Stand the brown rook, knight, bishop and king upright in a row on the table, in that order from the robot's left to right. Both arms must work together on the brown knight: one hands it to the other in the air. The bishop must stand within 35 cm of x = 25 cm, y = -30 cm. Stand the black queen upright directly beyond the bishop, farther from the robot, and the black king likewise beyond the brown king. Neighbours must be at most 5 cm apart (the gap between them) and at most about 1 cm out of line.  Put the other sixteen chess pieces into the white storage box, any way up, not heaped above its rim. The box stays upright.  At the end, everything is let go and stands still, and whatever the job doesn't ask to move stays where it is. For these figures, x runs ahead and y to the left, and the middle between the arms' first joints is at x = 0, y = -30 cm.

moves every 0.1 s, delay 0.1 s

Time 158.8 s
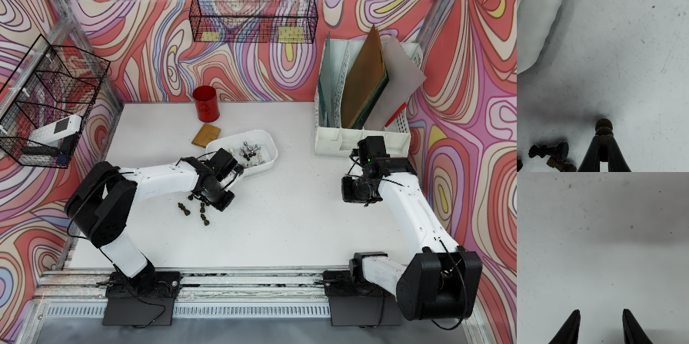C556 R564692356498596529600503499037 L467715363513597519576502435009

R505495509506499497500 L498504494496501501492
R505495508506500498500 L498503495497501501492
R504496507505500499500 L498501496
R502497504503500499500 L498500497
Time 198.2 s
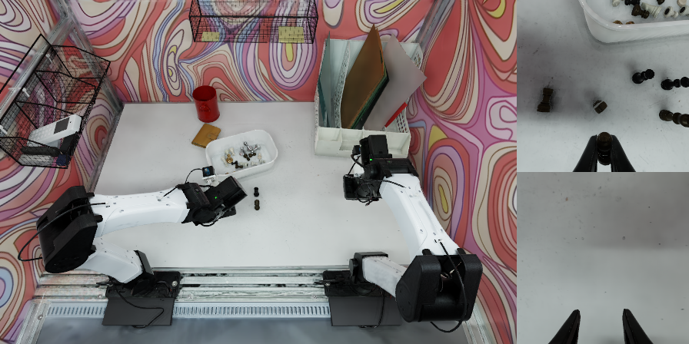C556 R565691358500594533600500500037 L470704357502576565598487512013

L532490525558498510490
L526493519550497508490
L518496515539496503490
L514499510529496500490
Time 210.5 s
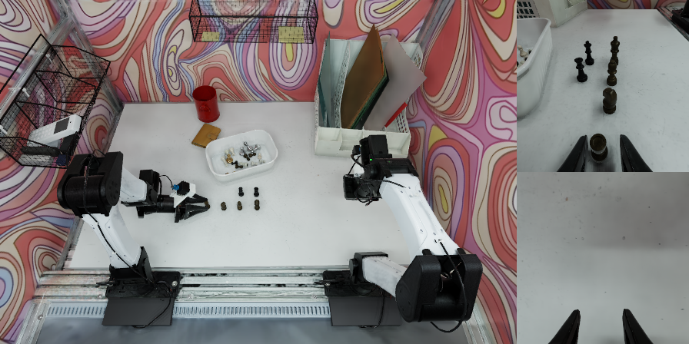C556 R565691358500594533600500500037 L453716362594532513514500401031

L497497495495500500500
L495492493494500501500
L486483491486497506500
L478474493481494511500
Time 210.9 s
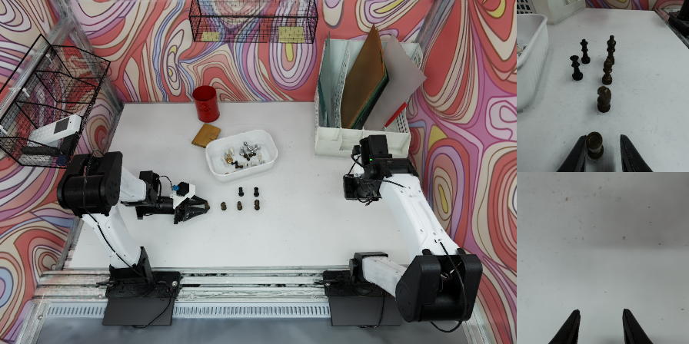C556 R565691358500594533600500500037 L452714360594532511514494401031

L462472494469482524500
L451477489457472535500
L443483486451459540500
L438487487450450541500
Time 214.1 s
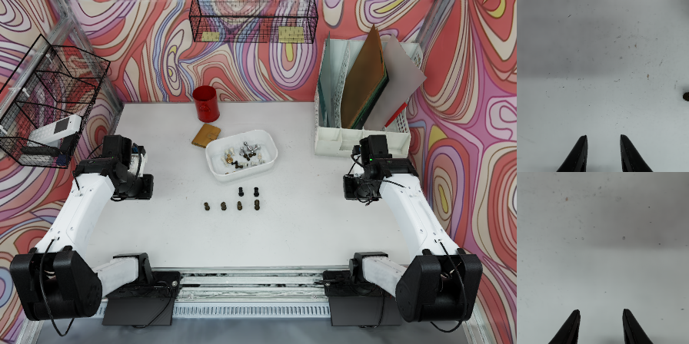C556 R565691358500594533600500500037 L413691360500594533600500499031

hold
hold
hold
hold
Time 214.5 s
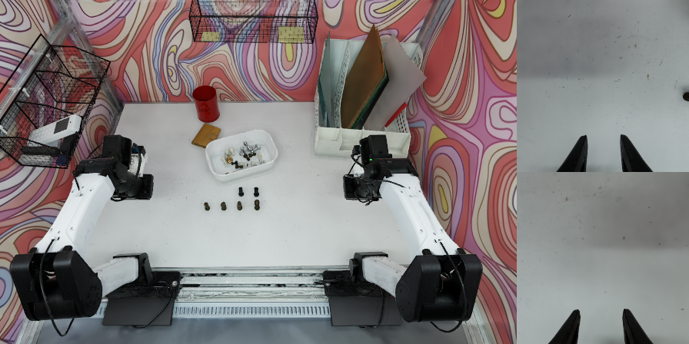C556 R565691358500594533600500500037 L413691360500594533600500499031

done
